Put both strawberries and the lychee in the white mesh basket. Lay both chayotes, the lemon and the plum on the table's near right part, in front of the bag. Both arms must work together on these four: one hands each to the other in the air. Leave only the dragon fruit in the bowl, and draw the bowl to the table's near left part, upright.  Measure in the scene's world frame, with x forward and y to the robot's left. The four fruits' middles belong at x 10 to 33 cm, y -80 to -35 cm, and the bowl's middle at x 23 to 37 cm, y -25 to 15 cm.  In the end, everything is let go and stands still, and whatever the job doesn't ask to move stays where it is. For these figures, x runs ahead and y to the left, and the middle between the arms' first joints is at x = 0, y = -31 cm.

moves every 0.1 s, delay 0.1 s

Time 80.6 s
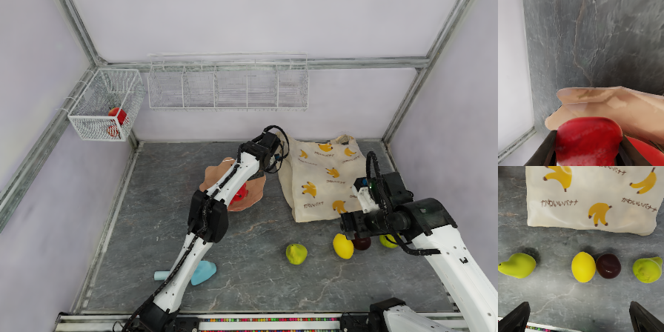C551 R576671337492592539598501517096 L494701413471581551529559424049

R501487509508503500500 L439402480521477475490
R501487510508503500500 L442386493532475469490
R501487510508503500500 L447392496535475468490
R500488509507502501500 L450407492531476469490
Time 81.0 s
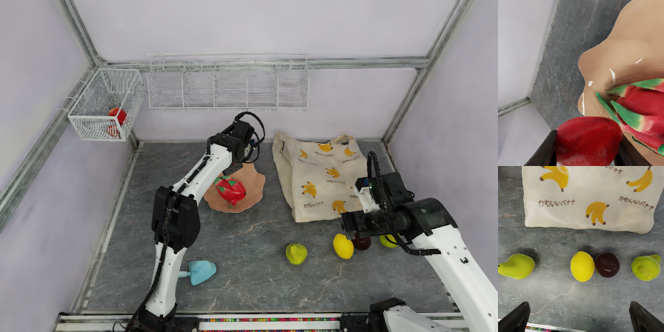C551 R577670337494591540599500515096 L472680406472579555554560441049

R500492506505501501500 L451417490529477470490
R499496503 L449419488528477470490
R499499502 L447418485528477471490
L447413483529477471490
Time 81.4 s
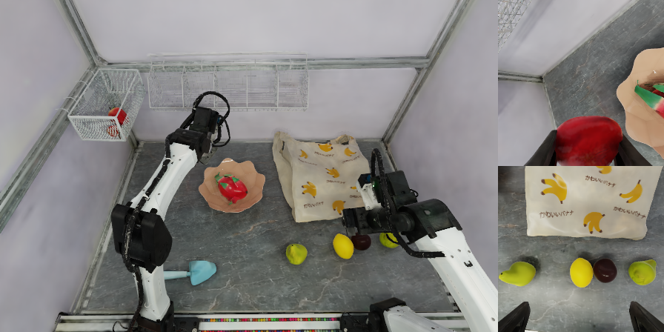C551 R577668339494589545599500513096 L452659403474571566580554473049

L447412482530478471490
L447412481530479471490
L445411486530481473490
L443410489530484476490
